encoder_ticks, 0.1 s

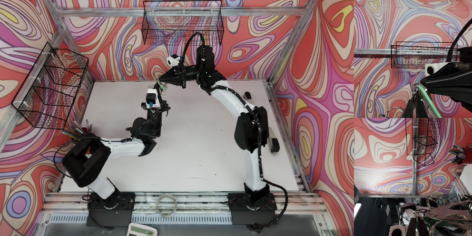R joints 27 121 113 7 -78 88, 387 72 375, -24 97 -1, 1 -1 -100, 2. L joints -43 90 40 81 -35 20, 361 96 353, 91 -6 41, -6 -100 -1, 3. Camera -184 -1 937, 56 2 -83, 1 -100 -2
2351,3426,3330,2132,1165,3046,2,1556,3069,2506,2973,1646,2278,3

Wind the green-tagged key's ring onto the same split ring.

2351,3427,3330,2113,1161,3039,0,1558,3072,2505,2984,1650,2278,0
